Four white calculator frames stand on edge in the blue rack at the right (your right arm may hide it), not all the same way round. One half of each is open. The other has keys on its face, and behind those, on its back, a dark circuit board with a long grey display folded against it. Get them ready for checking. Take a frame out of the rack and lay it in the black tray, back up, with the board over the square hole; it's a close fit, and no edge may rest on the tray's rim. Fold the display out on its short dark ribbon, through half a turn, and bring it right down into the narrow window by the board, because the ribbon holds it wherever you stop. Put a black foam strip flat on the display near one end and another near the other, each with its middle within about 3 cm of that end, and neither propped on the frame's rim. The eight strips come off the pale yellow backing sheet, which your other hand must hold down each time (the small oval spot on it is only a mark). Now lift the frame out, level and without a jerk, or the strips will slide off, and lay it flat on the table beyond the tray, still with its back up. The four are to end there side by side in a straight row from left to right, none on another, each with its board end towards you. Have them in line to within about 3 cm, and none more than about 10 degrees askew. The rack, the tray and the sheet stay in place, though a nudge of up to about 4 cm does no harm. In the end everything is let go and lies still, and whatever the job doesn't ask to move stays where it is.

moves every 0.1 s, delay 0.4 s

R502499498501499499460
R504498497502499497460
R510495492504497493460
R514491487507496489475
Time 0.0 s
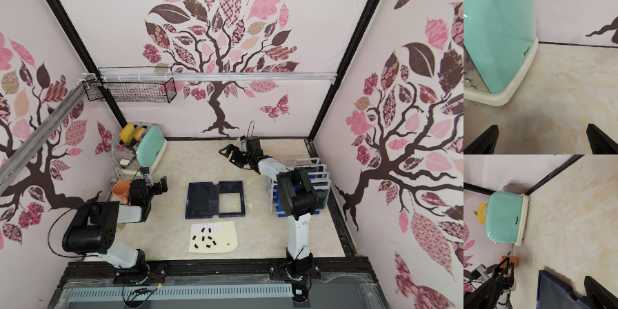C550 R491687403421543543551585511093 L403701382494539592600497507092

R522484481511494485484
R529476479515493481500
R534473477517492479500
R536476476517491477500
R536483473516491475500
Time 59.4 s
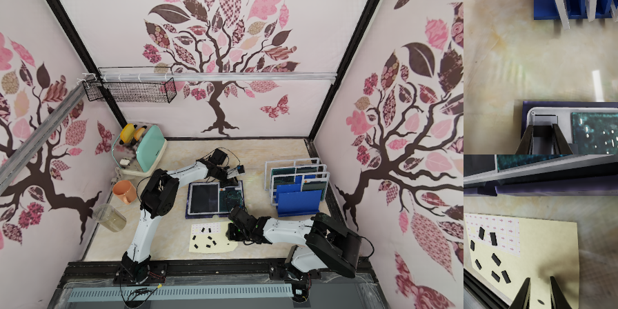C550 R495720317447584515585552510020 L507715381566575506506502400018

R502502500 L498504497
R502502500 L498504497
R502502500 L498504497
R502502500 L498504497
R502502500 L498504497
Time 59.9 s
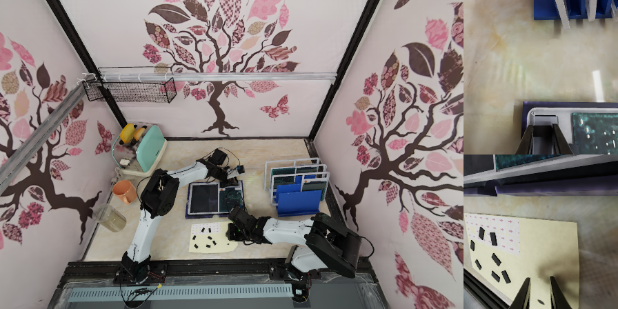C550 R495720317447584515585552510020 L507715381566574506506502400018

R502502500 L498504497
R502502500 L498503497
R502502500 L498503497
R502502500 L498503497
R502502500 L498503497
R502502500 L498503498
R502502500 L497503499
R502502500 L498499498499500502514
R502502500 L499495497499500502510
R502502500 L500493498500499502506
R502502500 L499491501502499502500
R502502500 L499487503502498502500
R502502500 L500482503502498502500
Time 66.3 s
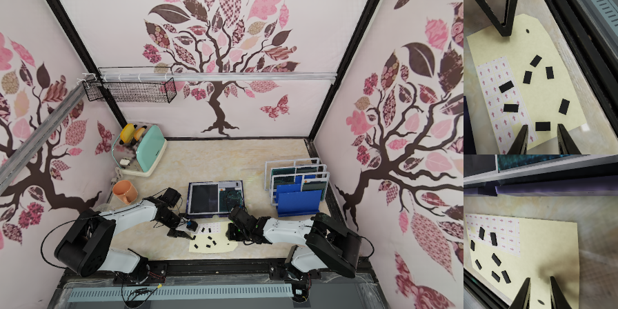C550 R495720317447584515585552510020 L458715315562575477466499406029

R502502500 L497513500
R502502500 L497513498
R502502500 L496515495
R502502500 L497515495
R502502500 L497515494
R502502500 L497514495
R502502500 L497513495
R502502500 L497512495
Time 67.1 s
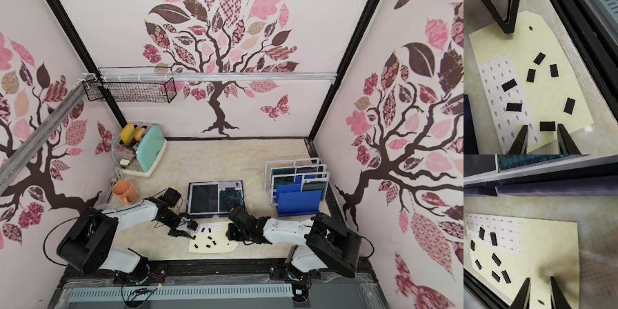C550 R495720317447584515585552510020 L458717316562575479467501406029

R502502500 L497512494
R502502500 L497510494
R502502500 L496509493
R502502500 L496508493497500501500
R502502500 L496508493497500501500
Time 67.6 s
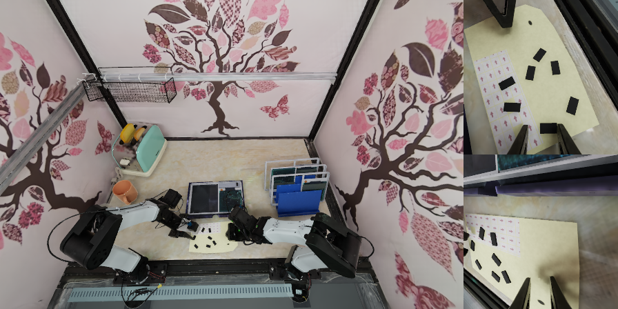C550 R495720317447584515585552510020 L458719317562575479467501406029

R502502500 L496508493497500501500
R502502500 L497508493497500501500
R502502500 L497506494497500501500
R502502500 L498504496
R502502500 L498504496
R502502500 L498504496
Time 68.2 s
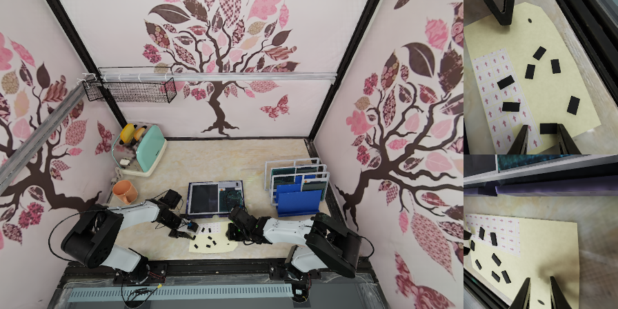C550 R495720317447584515585552510020 L458720316563575478467501406029

R502502500 L498503497
R502502500 L498501499
R502502500 L498501499
R502502500 L498501499
R502502500 L498501499
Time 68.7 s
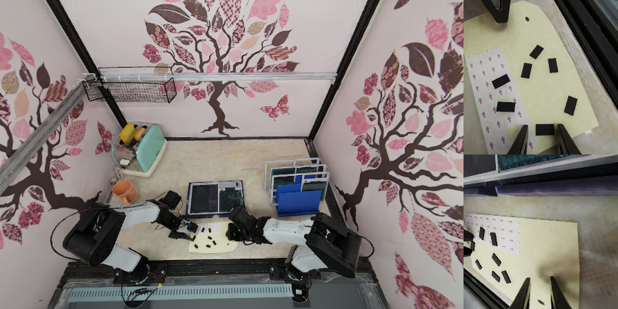C550 R495720317447584515585552510020 L458721315563574478467500406029

R502502500 L498501499
R502502500 L498501499
R502502500 L498501499
R502502500 L498501499
R502502500 L498501499
R502502500 L498501499
R502502500 L498501499
R502502500 L498501499
R502502500 L499501499
R502502500 L499501499
R502502500 L499501499499500501485
R502502500 L499501499499500501485
R502502500 L498501498499500501491
R502502500 L499501497499500501495
R502502500 L499497497499500501495
R502502500 L499492498499500501495
R502502500 L499483498499500501506
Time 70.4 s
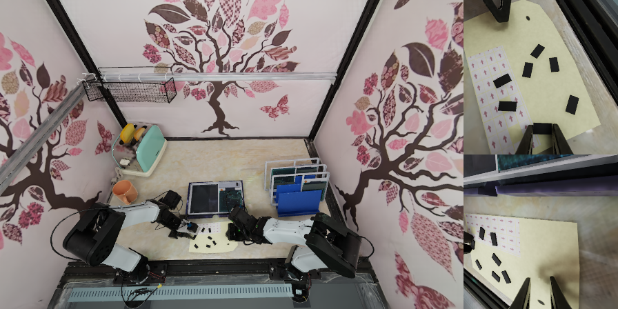C550 R495720317447584515585552510020 L457721316563575478467500406018

R502502500 L501474500
R502502500 L505466505502500497500
R502502500 L510460511505500494500
R502502500 L512461515505500493500
R502502500 L514463518504499493500
R502502500 L520471530505497493500
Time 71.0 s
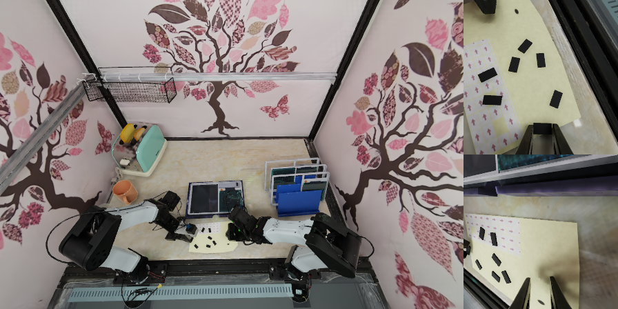C550 R495720317447584515585552510020 L454718312557578474467493406018

R502502500 L525477541505494493500
R502502500 L526484544505493493500
R502502500 L528487549505492493500
R502502500 L531486553507492492500
R502502500 L531485554509493491500
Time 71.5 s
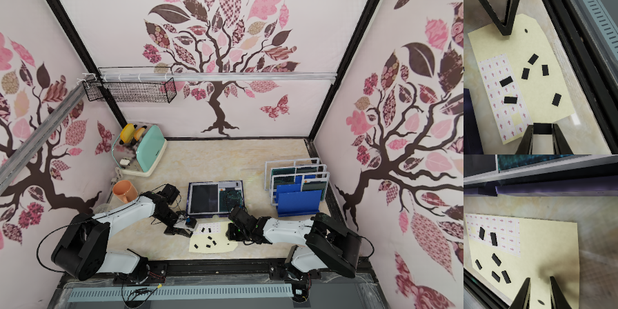C550 R495720317447584515585552510020 L457709318558578476470492405018

R502502500 L533484556510493491500
R502502500 L533484556509492491500
R502502500 L533484554509493491500
R502502500 L533484555509492491500
R502502500 L534484556509492491500
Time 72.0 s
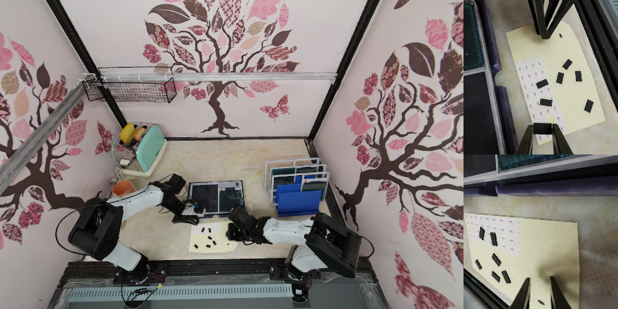C550 R495720317447584515585552510020 L462709330558579480478491403018

R502502500 L533483554509493492500
R502502500 L533483556509493492500
R502502500 L534482556509493491500
R502502500 L532482553509493491500
R502502500 L533483553508493491500
